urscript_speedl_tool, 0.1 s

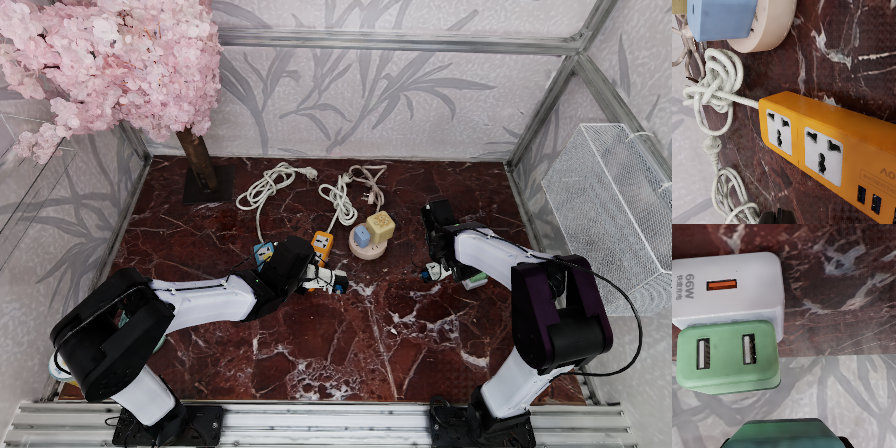R 352 762 443, 67 67 32, -34 -11 94, 41. L -42 759 437, 31 61 73, -23 80 -56, 0. Camera 854, 2 82 57, 100 -2 0

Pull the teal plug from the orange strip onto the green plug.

speedl(in_tool([-0.007, 0.004, 0.001, 0.00, 0.00, 0.00]), a=5) # right
rq_move(179) # right
speedl(in_tool([0.000, 0.000, 0.000, 0.00, 0.00, 0.00]), a=5) # left
rq_move(255) # left
